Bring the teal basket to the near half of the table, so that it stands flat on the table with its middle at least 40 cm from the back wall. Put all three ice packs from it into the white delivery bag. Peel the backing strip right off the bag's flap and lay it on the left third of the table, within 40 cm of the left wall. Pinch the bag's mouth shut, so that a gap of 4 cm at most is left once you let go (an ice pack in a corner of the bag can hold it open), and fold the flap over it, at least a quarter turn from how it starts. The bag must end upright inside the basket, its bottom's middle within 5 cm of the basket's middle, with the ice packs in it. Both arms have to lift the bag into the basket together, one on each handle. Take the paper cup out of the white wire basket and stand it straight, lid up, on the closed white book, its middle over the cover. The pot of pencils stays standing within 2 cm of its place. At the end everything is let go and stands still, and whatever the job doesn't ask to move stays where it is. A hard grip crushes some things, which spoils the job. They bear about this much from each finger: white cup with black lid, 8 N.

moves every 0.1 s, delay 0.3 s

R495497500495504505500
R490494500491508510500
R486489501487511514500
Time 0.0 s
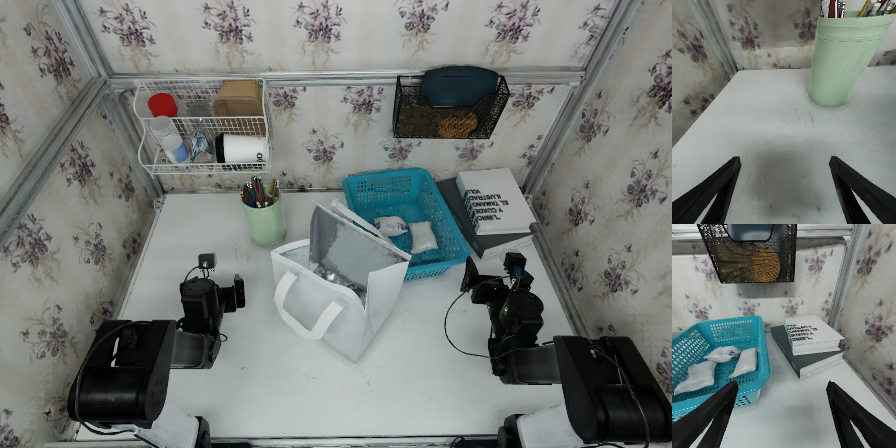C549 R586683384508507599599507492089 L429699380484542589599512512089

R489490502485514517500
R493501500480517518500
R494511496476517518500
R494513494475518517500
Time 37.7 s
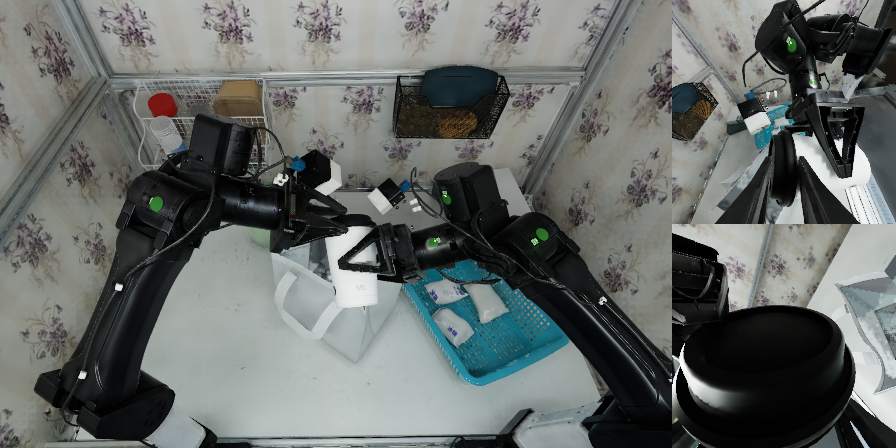C549 R503619331408539497535585539088 L502601341590541515505524403025

R498500500501501500495
R498500500501500500495
R498499499501500501495
R499499500501500501495
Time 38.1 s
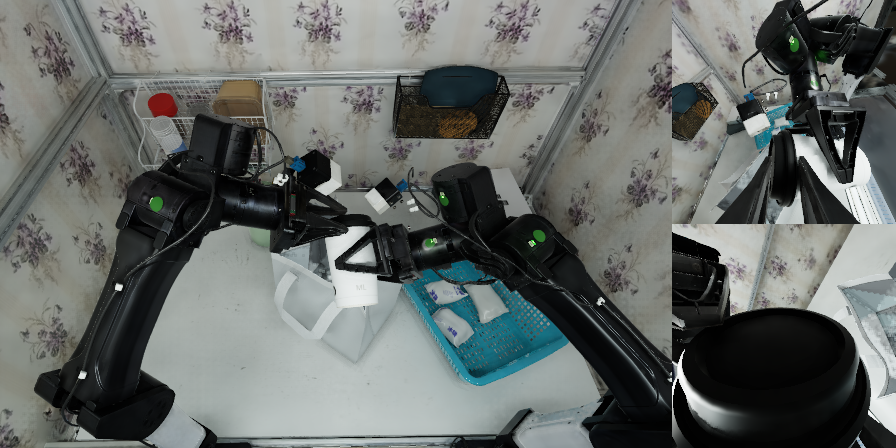C549 R502619331408539497535585539083 L502601341590541515505524403025

R499500500501500501495
R500500500501500500495
R500499499500500500495
R501499499
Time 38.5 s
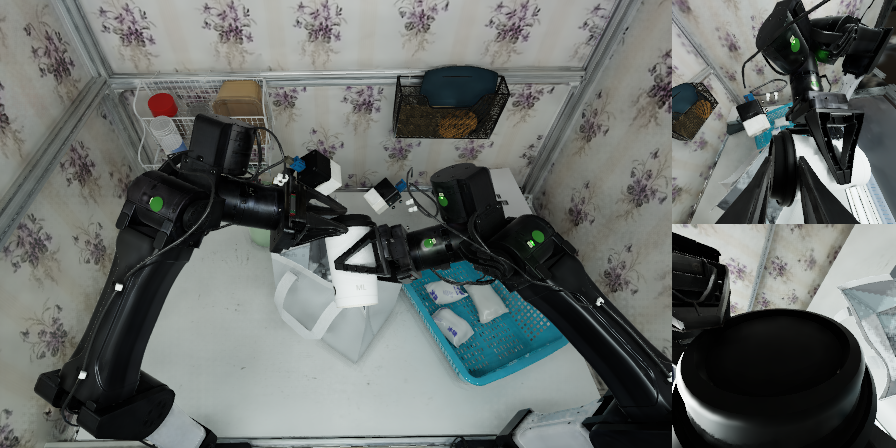C549 R502619331408538498534585540076 L502601341590541515505524403025

hold
hold
hold
hold
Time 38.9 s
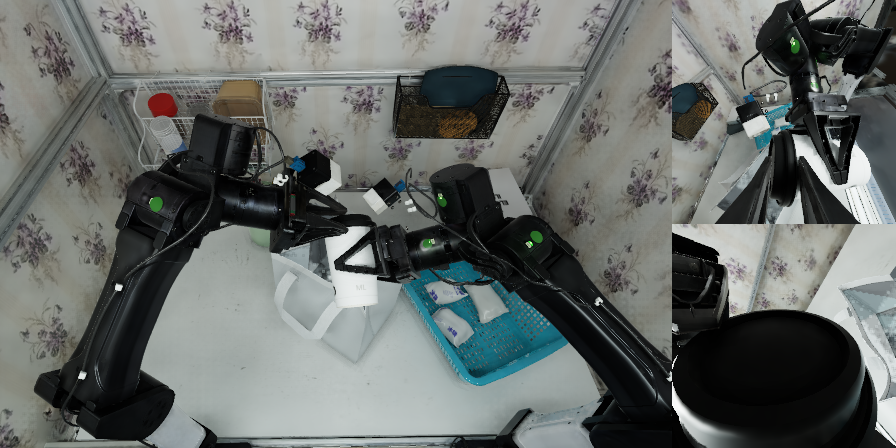C549 R501619331408538498534585540071 L502601341590541515505524403025

R501499499500500500495
R501499499500500500495
R501499499500500500495
hold
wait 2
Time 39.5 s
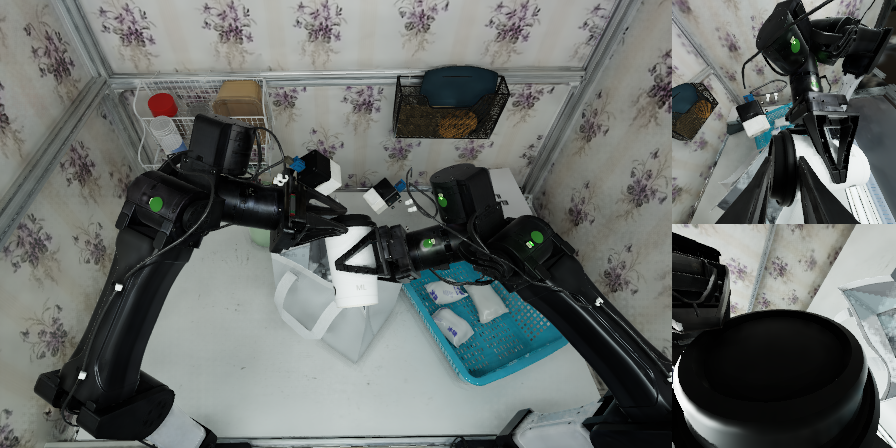C549 R501619331408538498534585540066 L502601341590541515505524403025

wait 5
R501500499500500500506
R501500500500500500506
R500500500
hold
hold
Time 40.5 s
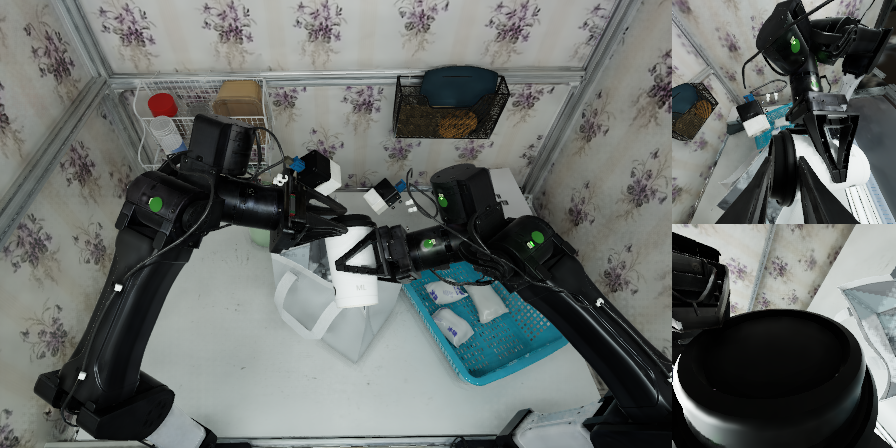C549 R502619330408538498534585540068 L502601341590541515505524403025

hold
R499500501501500500495
R499499501501500500495
R499500501501500500495
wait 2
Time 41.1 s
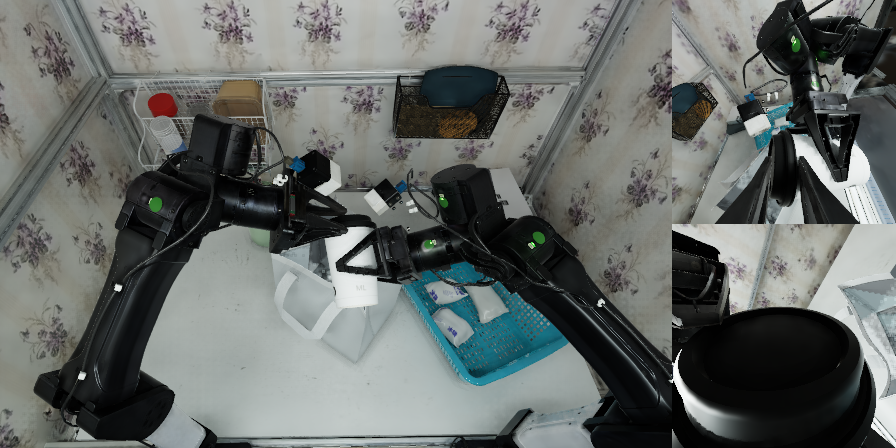C549 R502619330408538498534585540067 L502601341590541515505524403025

hold
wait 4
L501500501500500500515
L501500501500500500515
L501501501500500500510
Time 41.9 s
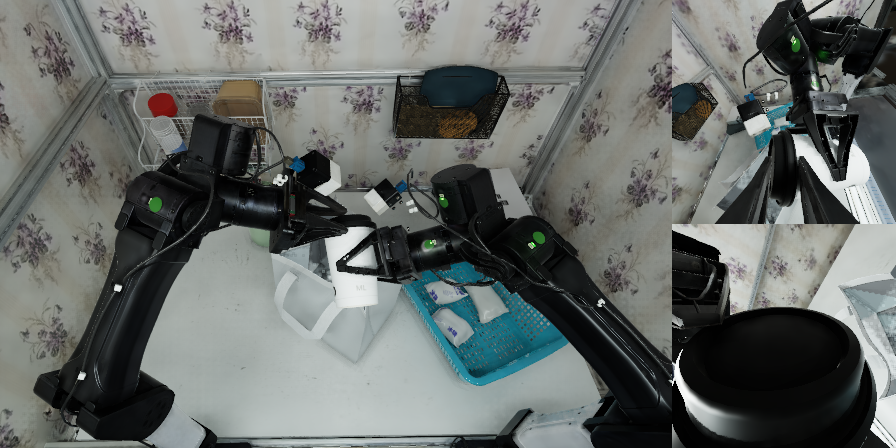C549 R502619330408538498534585540065 L502601341590541515505524403025

hold
hold
hold
L498500501
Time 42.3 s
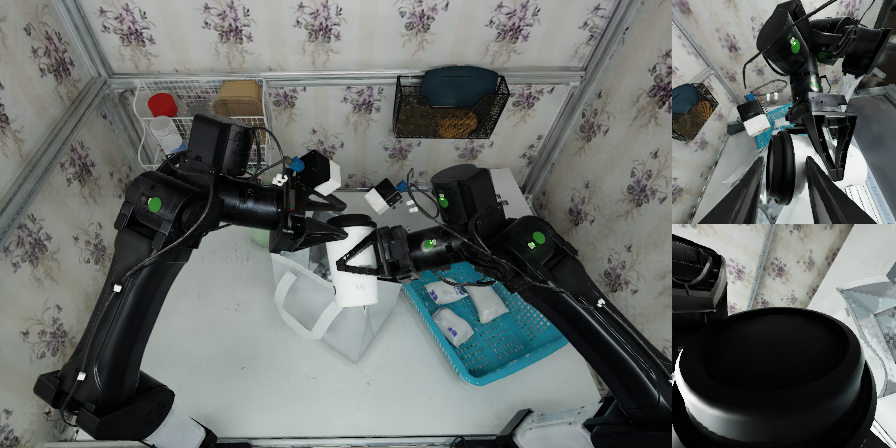C549 R502619331408539499535584540065 L502601341590541515505524403040

R500499499 L495499501501500500500
R502498499 L486495499503500500500
R504497499 L477491497504500499500
R513494500 L468492499504498499495
R521493501 L464495499502497499495
R531495510501503498500 L467504503499493500495
R537499517503505497500 L471511507496490501495
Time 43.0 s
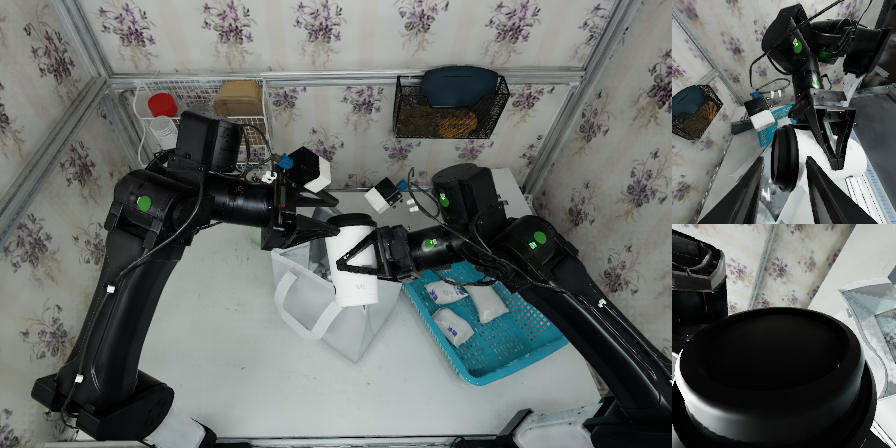C549 R502618330408538499534584542065 L498599342590540518507527404039

R534502517503504496500 L479515508495491501495
R533506519504504495500 L481517514494489501500
R532507521505504495500 L481519520494487501500
R534510525505506494500 L480520524493485501500
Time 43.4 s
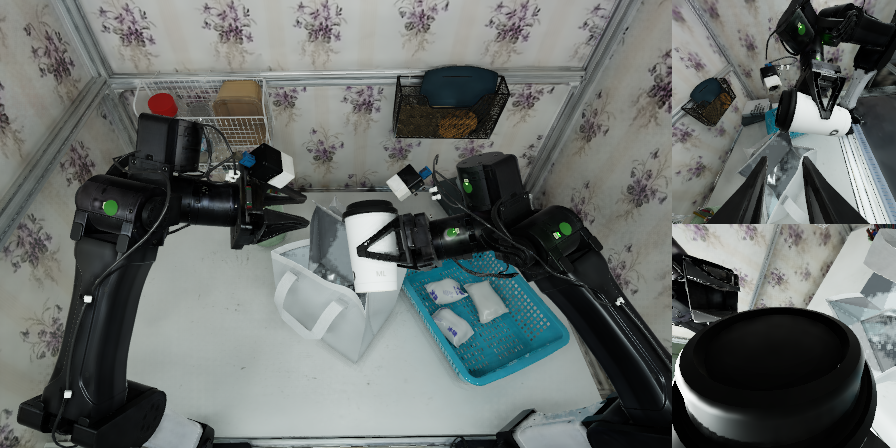C549 R511615336408538505537582543065 L487599343588539526515527405032

R525510517503504496500 L484514519496488501500
R524508517503504496500 L484513520496487501500
R527507520504504496500 L482515521496485502500
R533507527506506495500 L478519524494483502500
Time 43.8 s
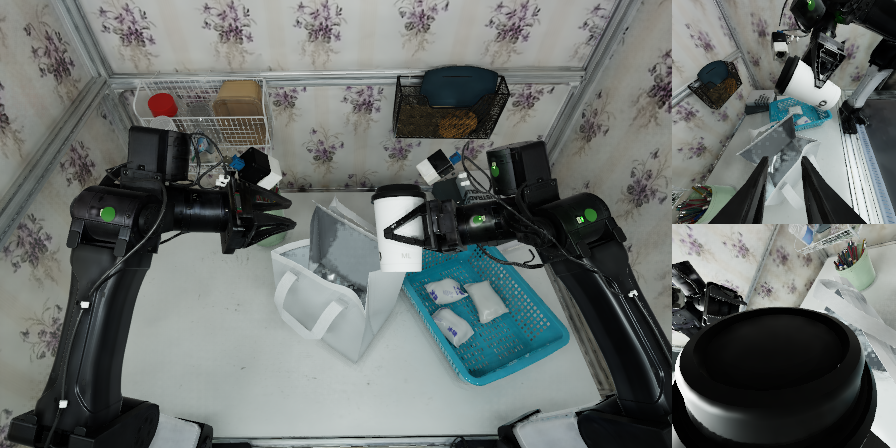C549 R521615344410541515544577546065 L482605347585541532526521406030

R525507520503505496500 L482514520496486502500
R523509518503504496500 L481515521495486502500
R526509520504505496500 L480516522495484502500
R532509527506507496500 L476520525494482502500
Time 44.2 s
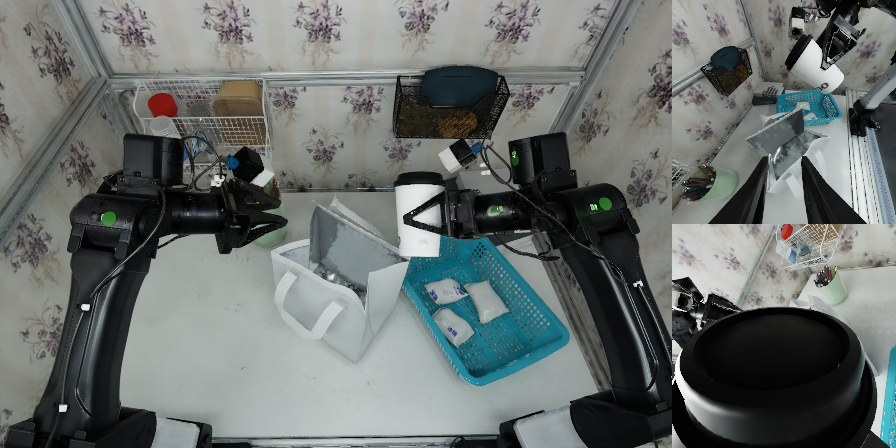C549 R529616353414543525550572549065 L477609352580544540536517408030

R525508521504506497500 L481515520495486501500
R523510521505505496500 L480515520496485502500
R525510525506506496500 L479516522495484502500
R531513532508508495500 L475520525494482502500
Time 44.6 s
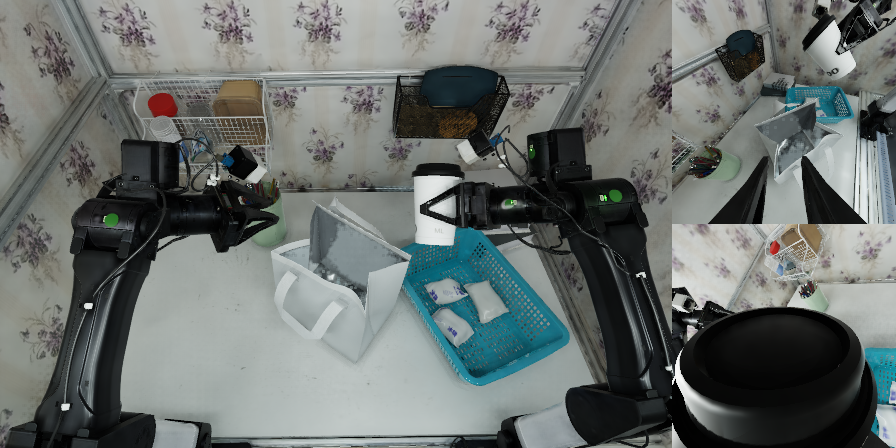C549 R537618360417545534556566550065 L473614357574547547548513413030

R534517538508510495500 L473521527494481502500
R533520539508510494500 L473522527494480502500
R533521539508510494500 L473522527494480502500
R533521540509510494500 L476517522495483502500
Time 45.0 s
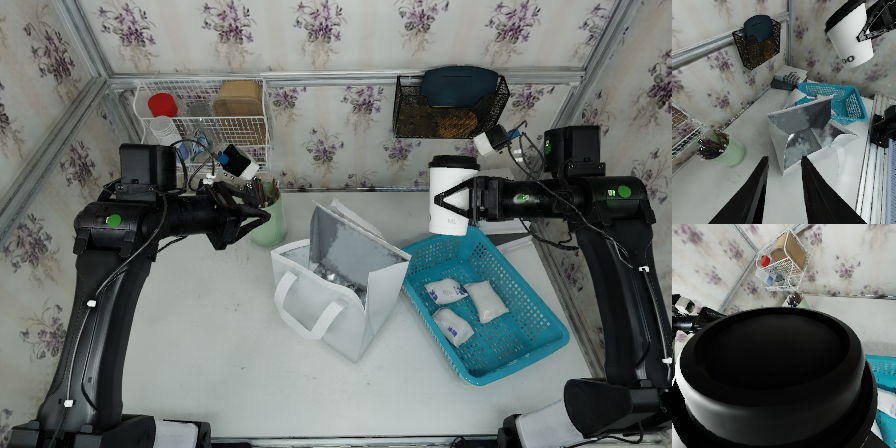C549 R545619367421544542561560551065 L468618362567550554558509419030

R534522540509511494500 L479512518497486502500
R533522540510511494500 L483510516497488502500
R525516530507508496500 L487510513497491501500
R525516530507508496500 L490509510498493501500
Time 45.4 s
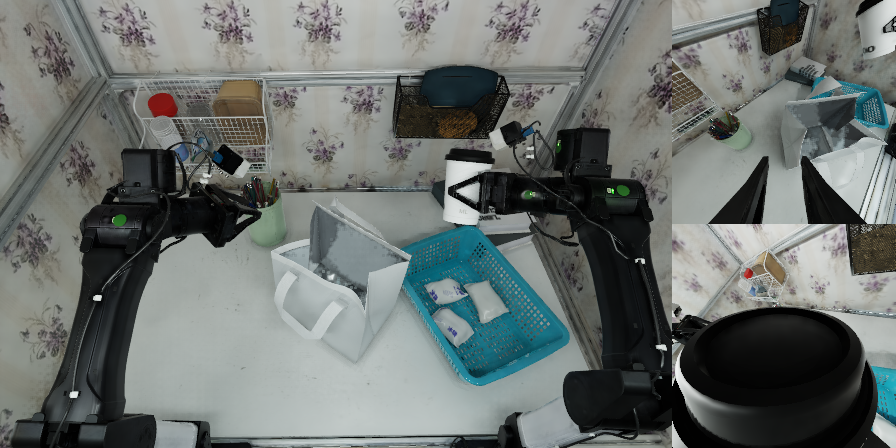C549 R554625378428544554569552550065 L463624368558555560570505428030

R527517532508509496500 L492508509498495501500
R531523537509511495500 L493508507498496502500
R525520529506509497500 L493506507499496502500
R526520531507509496500 L493506507499496501500
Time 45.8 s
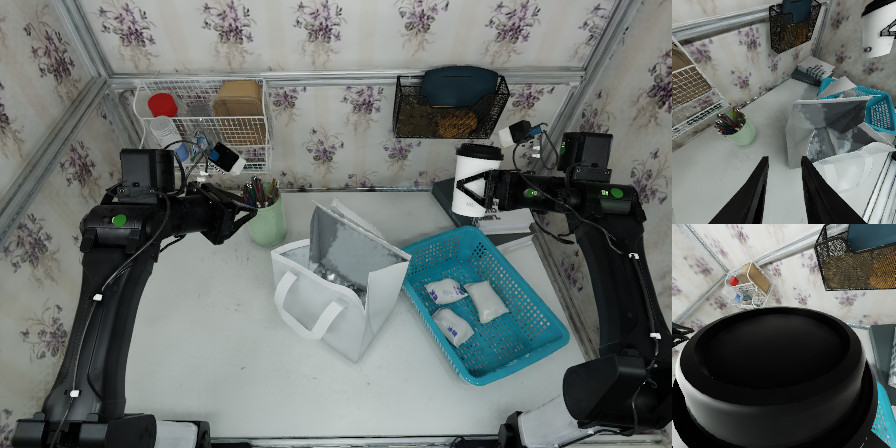C549 R561629387434542563575545549065 L461624370555555563574504432030

R528519532508509496500 L494506506499497501500
R532523536509511495500 L496505505
R526520529507509497500 L498504503
R526521530507510496500 L500502501
